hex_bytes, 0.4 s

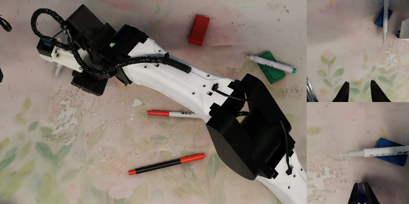R -176 824 347, -49 86 14, 28 0 96, 12. L -324 707 301, 7 97 24, 97 -1 -25, 33. Camera 855, -3 94 33, 100 3 0

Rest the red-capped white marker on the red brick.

7FE80380B8108137FE9E68008008008008008009E9
